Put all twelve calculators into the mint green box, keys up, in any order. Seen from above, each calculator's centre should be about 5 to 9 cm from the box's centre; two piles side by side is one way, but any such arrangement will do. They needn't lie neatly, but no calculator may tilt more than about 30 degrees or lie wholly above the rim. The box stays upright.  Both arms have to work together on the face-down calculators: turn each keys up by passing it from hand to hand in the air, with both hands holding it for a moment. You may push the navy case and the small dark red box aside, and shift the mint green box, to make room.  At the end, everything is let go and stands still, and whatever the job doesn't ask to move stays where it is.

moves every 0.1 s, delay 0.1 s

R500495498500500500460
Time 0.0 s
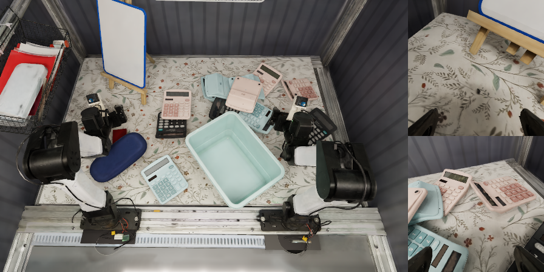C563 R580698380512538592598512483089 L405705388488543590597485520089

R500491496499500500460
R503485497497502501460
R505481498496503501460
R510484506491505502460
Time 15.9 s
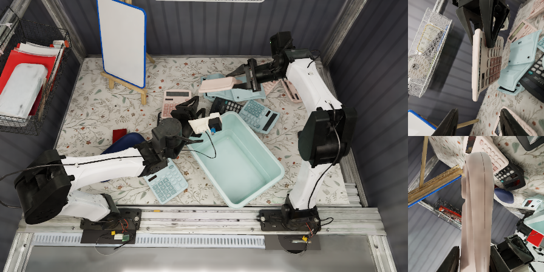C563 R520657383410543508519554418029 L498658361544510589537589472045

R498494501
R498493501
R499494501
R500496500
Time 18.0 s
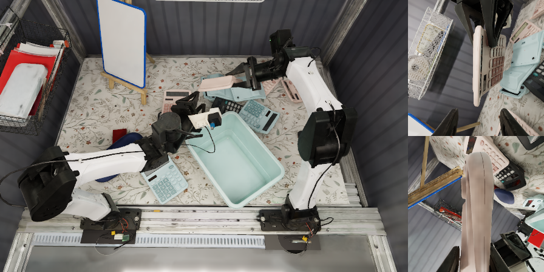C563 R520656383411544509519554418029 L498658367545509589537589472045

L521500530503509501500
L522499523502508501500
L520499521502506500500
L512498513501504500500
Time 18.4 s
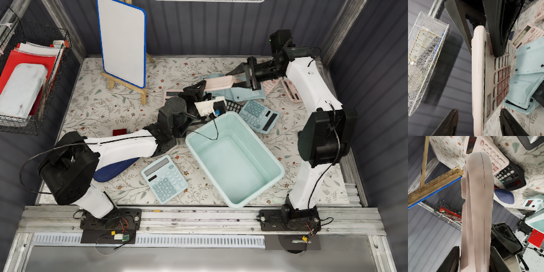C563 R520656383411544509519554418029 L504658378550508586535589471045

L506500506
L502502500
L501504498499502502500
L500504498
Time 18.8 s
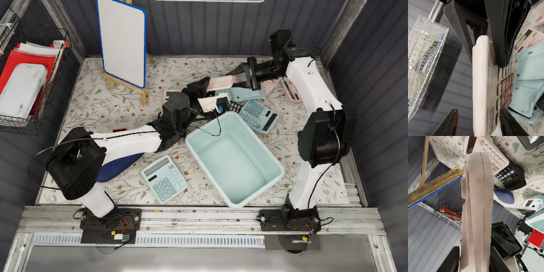C563 R520656383411544509519554418029 L506658380552507585535589471045

L500504498
L500504499
L500504499
L500504499499501502460
L500503499499501501460
L499503499500500501478
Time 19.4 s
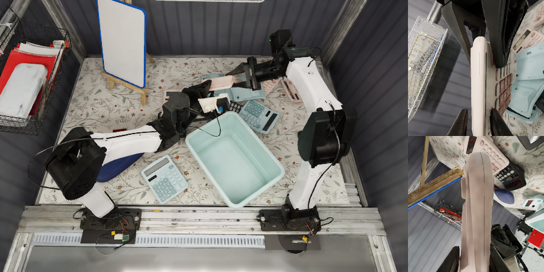C563 R520656383411544509519554418029 L507658380552508585534589470020

L499501500500500501485
L499501500500500501485
L499501499500500501485
R500499500
R500498499 L499500500
R500497499 L499499500
R500497500 L499498500
R500496500 L499497499
R500496499 L499497500
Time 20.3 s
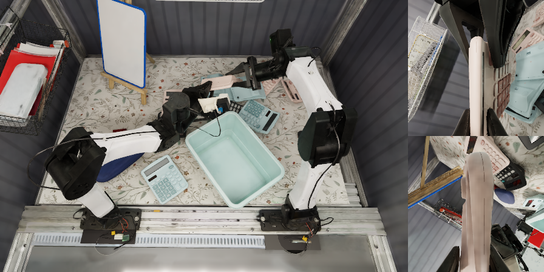C563 R520655383411544509519554418029 L507658380553508585534589470016

R500496499500499501522 L499497500
R500496500500500501522 L499497500
R505494499499500501519 L499497500
R510496498 L500489500
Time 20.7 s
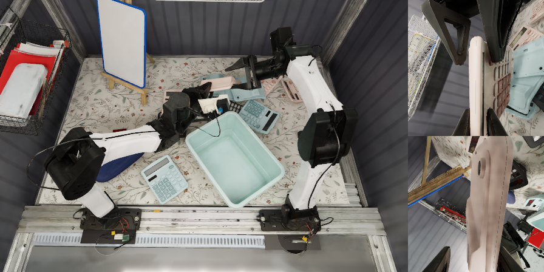C563 R520654383411544509519555419049 L506660380552511585531590469016

R522490498 L501487499502500497490
R532485497 L501488499502500497490
R539486498 L501488499501500497490
R539493497497499501500 L502489499
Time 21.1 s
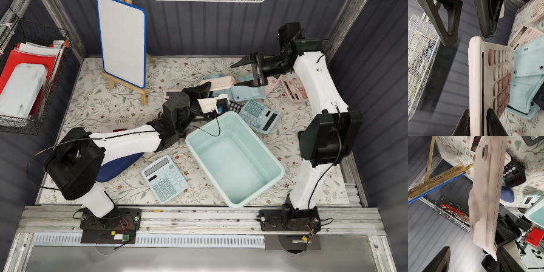C563 R526647382411544511519558421049 L506660380552512585531590469016

R535512495495499500500 L502482498500499494490
R532524494495499499500 L502476496499498491490
R535534493500501499500 L502468493492495484490
R538540493505503498500 L502462489486491479490
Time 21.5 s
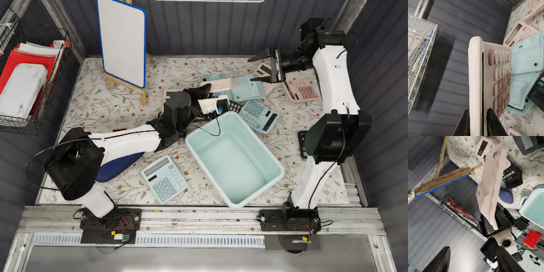C563 R538643382411544515518562424049 L506661380552516584530589465016

R544549490514505496486 L501456483479486472490
R548548491525506494486 L498457479473482468490
R551552491532506491492 L494465476468477467490
R552555494534507489500 L490474475465474467490
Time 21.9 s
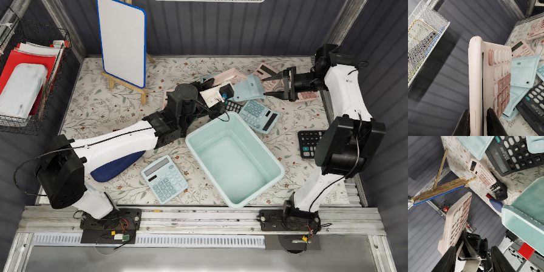C563 R551658376414544525515569429036 L509648374548521585553571453016

R551557493533505487500 L488485473464471468490
R551556491530503485500 L486493471463469469490
R547556488528499480500 L487502469464468470490
R542560484526496475500 L490512469465467471490
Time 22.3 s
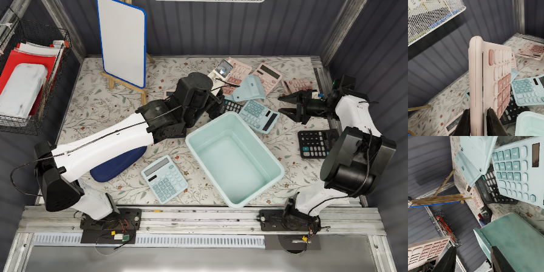C563 R569676370423544546520585452036 L509634364538537585584526452016

R525561488520495475500 L494527468464467473490
R512560493514495478500 L498534466464467474490
R504547500509497484500 L500535463464467473490
R501536504505498489500 L502533460465467473490
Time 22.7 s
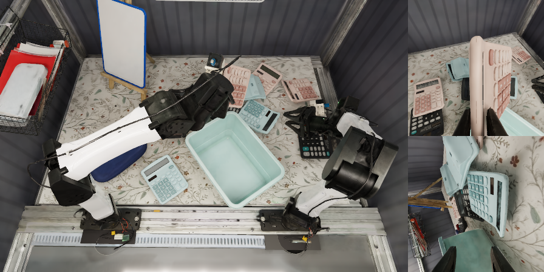C563 R575691366430550551538586468036 L512637353530557576595486473016

R501526504502499493500 L503533458465467473490
R501521501499500496500 L506534456465467473490
R500521497496501499500 L506538456466467477490
R499522494494501500500 L507540457467468480490
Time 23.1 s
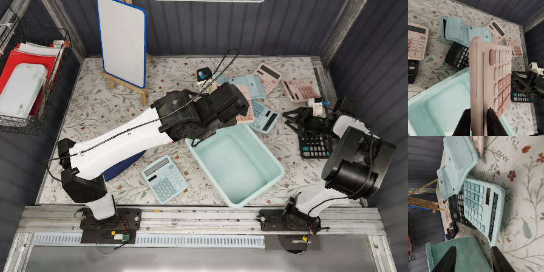C563 R575692368433551554544586474036 L514642342529572564591459505016

R498522493493501500500 L505541463472472485490
R498521493493501501500 L503541469476475489490
R498518494494500501500 L500539479484481494490
R499511496496500501500 L498536487489487498490
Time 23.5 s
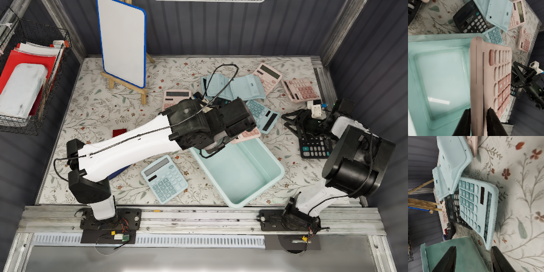C563 R575696367433552553544585472036 L517652331528583549578451539016

R500504499 L498523493495492500490
L498509497499495499490
L498501499501496499490
L497501499
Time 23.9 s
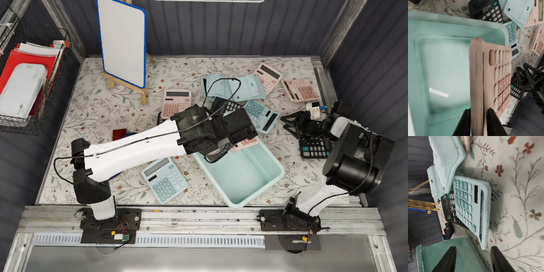C563 R575698367433553552544585470036 L517659329526586544574453548016

L495501498
L495501498
L495502499
L494501500
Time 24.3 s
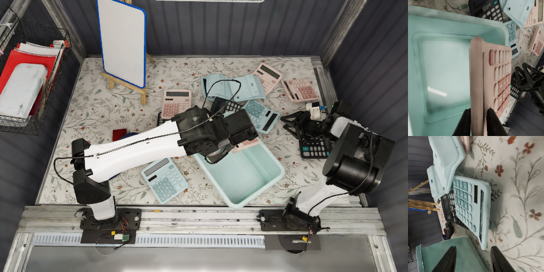C563 R575698367433553552544585470036 L517659328526586544573452549016

L494500502
L495499502
L497499502
L498499501
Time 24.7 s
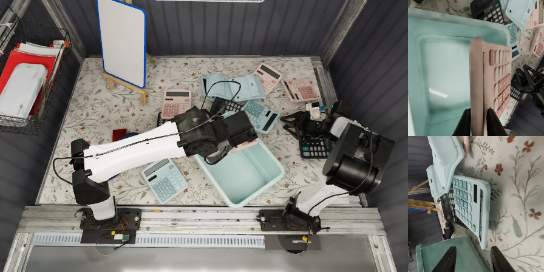C563 R575698367433553551544585469036 L516659329525586545573453550016

hold
hold
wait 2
L501501501499501502490
L502503502497500504490
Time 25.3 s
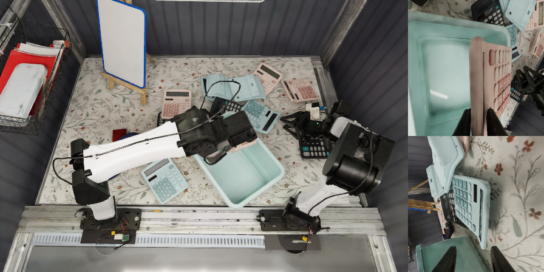C563 R575698367433553551544585469036 L516659329524586546573453550016

R498505504 L504511504495500509490
R496510507 L507522506493500514490
R492519515 L506540506491500517490
R490525521500502500500 L502551505491500518490
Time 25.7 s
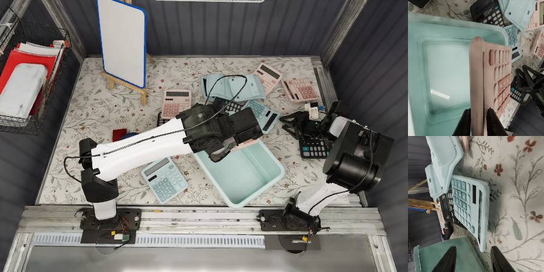C563 R574700368432553551544585470036 L518659330520587545575457550016

R486527523 L498555503491500515490
R485525523500503499500 L500555501492501511490
R486519522501504498500 L501558500493501509490
R487516521501504498500 L504560501494501506490
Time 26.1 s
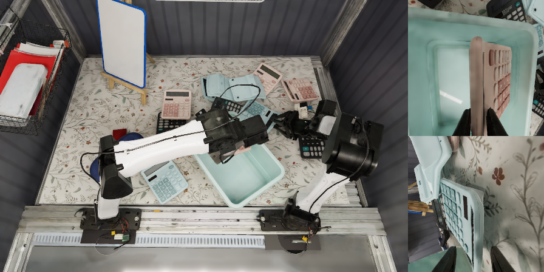C563 R568708374431553548544585469036 L517672331507591540580471553016

R493510515501504499500 L504557505495501504490
R499505510501504499500 L502554509496501502490
R504500506501504499500 L502546511497501500490
R505499504501504499500 L502541510
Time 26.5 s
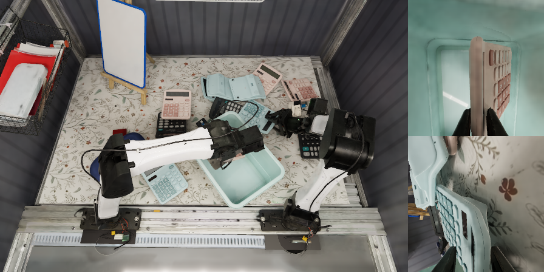C563 R565710377431553549544585470036 L515687332502592538581476554016

R504499503501503499500 L505528506498502499490
R504500502501503499500 L506517504498502499490
R504499502501503499464 L505511503
R504498501500503499464 L502510502497501501490
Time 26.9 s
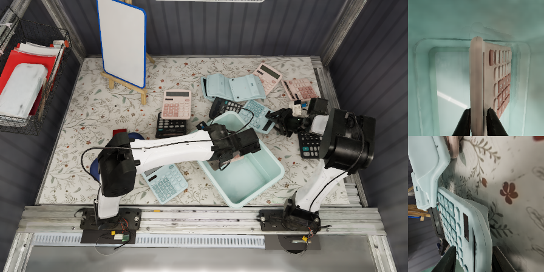C563 R565710378432553550544585470026 L515693333503592539580474554016

R503497501500502499485 L500510501497501502529
R503496501501502499484 L499509500497501502529
R503495501501502499484 L500508499497501502523
R503495501 L500507499497501502500
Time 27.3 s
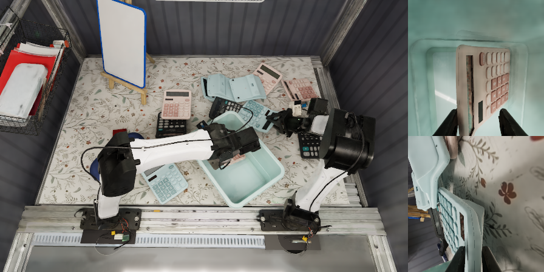C563 R565710378432553550543585469016 L516693334504592539580474554043

R504489500 L500502497497501502500
R505484499501502498490 L500496494497501502500
R506473497501503498490 L500486491497501502500
R506463496502503499490 L500479487497501502500
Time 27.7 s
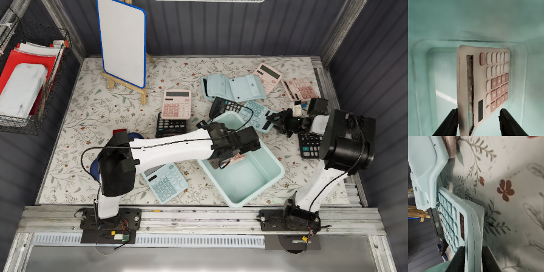C563 R565709377433555550543584467016 L516691334504592538581474553043

R507452496503503499490 L499470485497500501500
R509446496503503500490 L497464481496500500500
R510438496504504501490 L496453484493498494500
R511434494503504501490 L494443488490497487500
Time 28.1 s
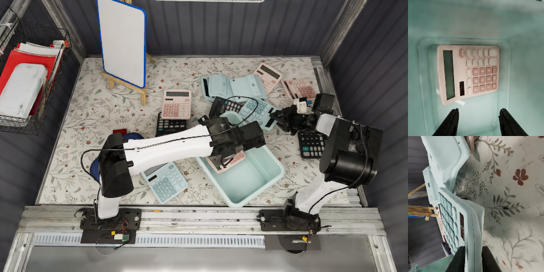C563 R567699375435555551544583466016 L518682332507592538580472553043

R505426487504501498490 L492432495487498476500
R500419483505497495490 L489425502485500468500
R488416475509491487490 L485425510486503463500
R478418468512486480490 L488427513488507461500
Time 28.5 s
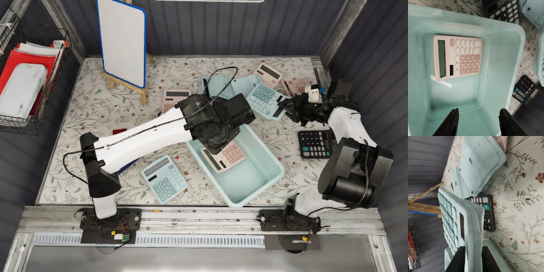C563 R568677373437555555547583471016 L515661334528591530569459559043

R462434455515480473490 L495441513490510463500
R450448445516475469490 L501454511492512467500
R449466435516472468490 L507472506494512475500
R455476432517471469490 L511481501496511481500
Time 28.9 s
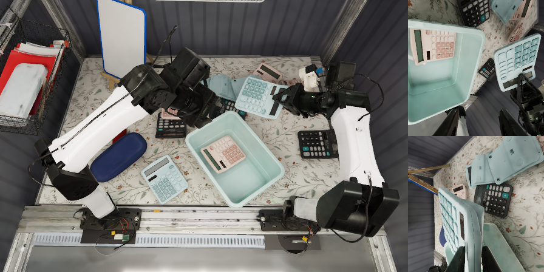C563 R554655361440562551571571497016 L508642343557578524552443563043

R464480428516468471490 L512487496497509487500
R471479426516466474490 L510489493499507490500
R481479429513467478490 L507490494500505493500
R488483432510468482490 L505492494500504495500
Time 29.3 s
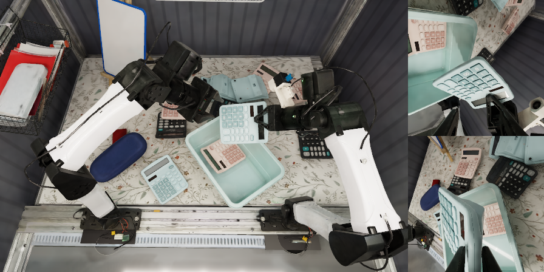C563 R538649338441572537580548536016 L510640344566573518550440563043

R496495443507473486490 L505492496500504495500
R501505454504478489490 L504492496500503496500
R504513471503486493490 L503493497500503496500
R503516483503492496490 L502495498500502497500
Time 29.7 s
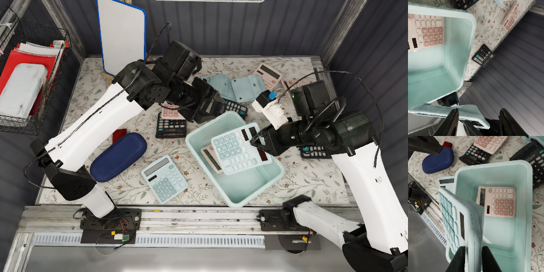C563 R535647321442578524572535560016 L511639343568571516549439562043

R502512493502496498490 L501496499
R501504498503498499490
R500497502504499501490
R500497502504499501490
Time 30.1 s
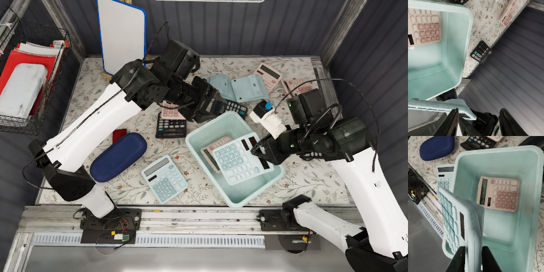C563 R536652317444580520570533563016 L511637343570570515549438561043

R499497502504500501490 L500502501
R499497502504500501490 L500502501
R499497502503500501490
R499497502
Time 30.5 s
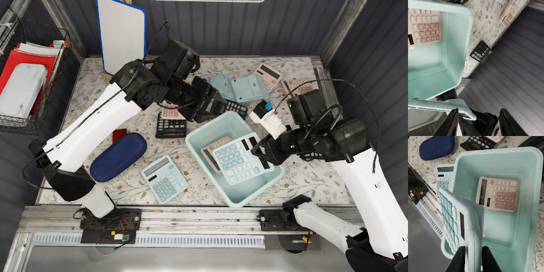C563 R536651317444580521569532564016 L511637343570570515549438561043

R499498502
R499498501
hold
hold
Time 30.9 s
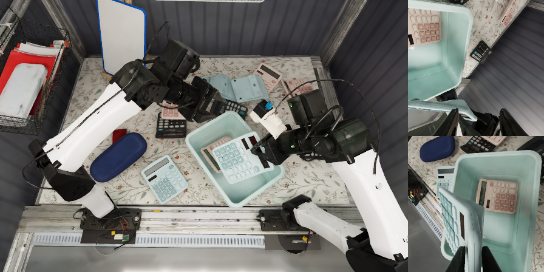C563 R536651318443579522569531565016 L511637343570570515549438561043

hold
R499501502498501499490 L495499504501498501500
R497502504495502497490 L491496507501496501500
R495507505489501491490 L477486516504492501500
R493510506483501485490 L466476522506488501500
R496519504480501481490 L455462527509484501500
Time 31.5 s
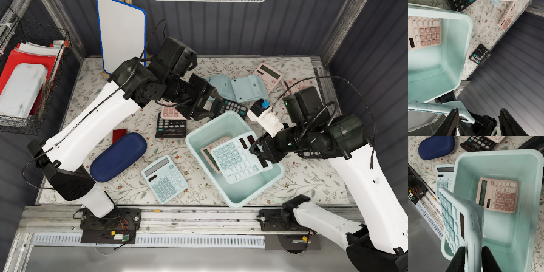C563 R534651319446582518570531565016 L508637346569570518546438563043

R501526499479502480490 L451452526511483502500
R506535495480503479490 L465451522513485502500
R506536494481503480490 L482458518513488503500
R506539496485503484490 L509483514509493504500
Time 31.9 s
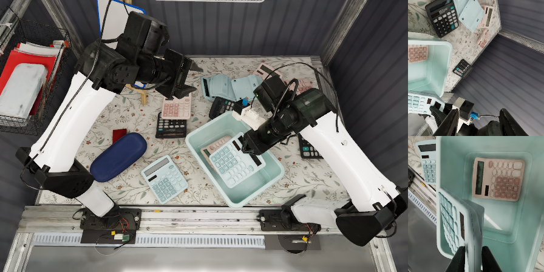C563 R531662322464593498575530558016 L495617356567562542532425559043

R507543495488503487490 L529505512505497504500
R509544492492502492490 L549520506504500502500
R508542492495501495490 L561520504507501498500
R508541491498501497490 L564518502508500495500
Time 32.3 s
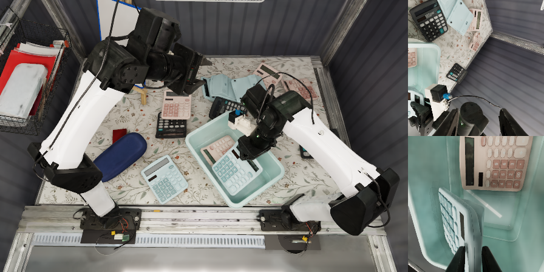C563 R532674320473596489579528555016 L505619356565562544536424554043

R508538491 L563513503509499492500
R506536494 L548506506508497491500
R504535497 L536502508507497492500
R502533499 L521497509505496494500
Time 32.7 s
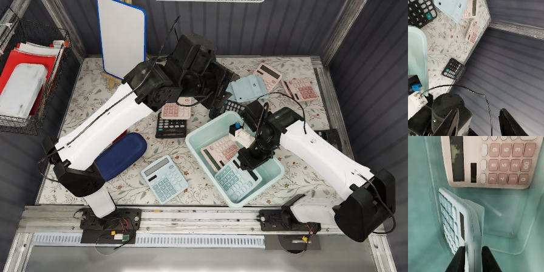C563 R534687318474596488579528554016 L521626353569557544535420548043

R501529500 L513496508503496495500
R501518500 L509499505501497497500
R502509500 L507502504
R502504499 L507504502
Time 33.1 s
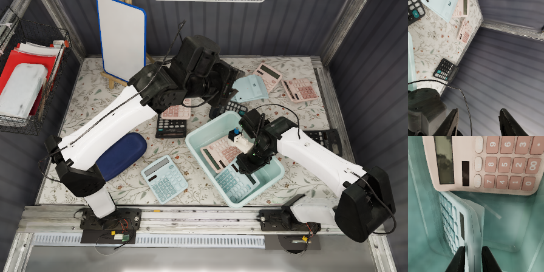C563 R533695318474596490579528555016 L524624355571552548531417546043

R504503497497501498490 L506505502
R504503497497501498529 L506505502
R504502497497501498529 L504504501
R504501497497501498523 L502502501
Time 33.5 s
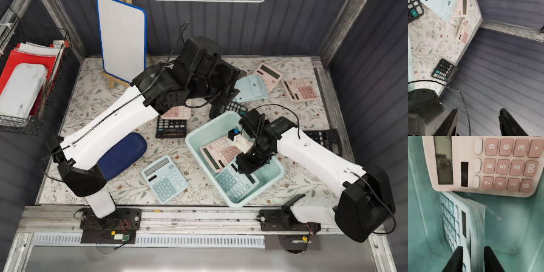C563 R533695318473596490579528555032 L525625355570552548530417547043

R504500496497501498500
R505494496497501498500
R507488497497501498500
R509477499497501499500
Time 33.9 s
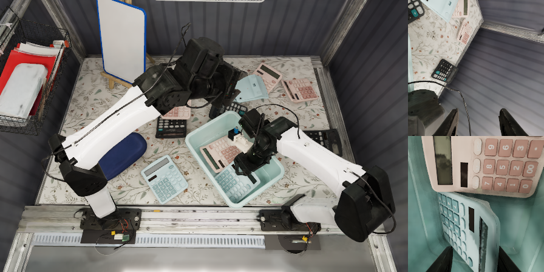C563 R533695319473596490579527555044 L526626355570552548529417547043

R511469500
R512459500498501500500
R511453497498501500500
R506448502502508505500
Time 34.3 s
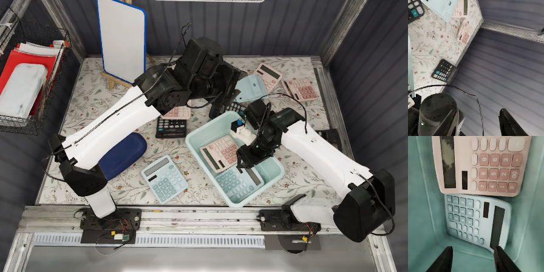C563 R534684323472596494580527553044 L526626355570552548529417547043

R501447507505514509500
R496453516508521515512
R492460526510526520512
R492471540511529525506
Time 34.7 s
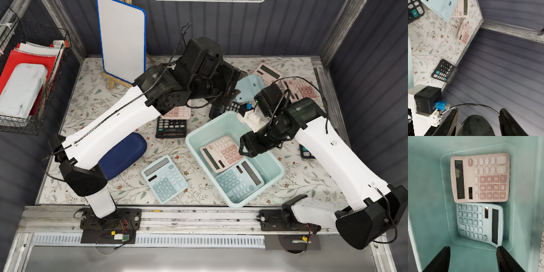C563 R534670327463592508584530545052 L526626355570552548529417547043

R492476553514531528500
R499489564514532530500
R504494571515533531500
R512501576515533531500
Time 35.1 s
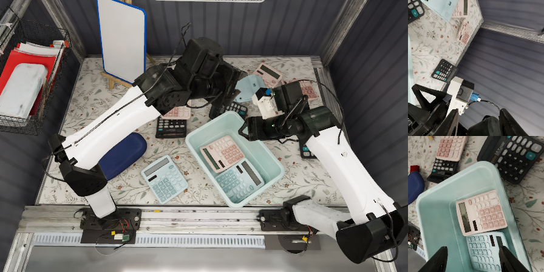C563 R535667342449579534586546521055 L526626355570552548529417547043

R516502577516533531500
R522506575514533531500
R526509573512533532500
R529515570509533532500
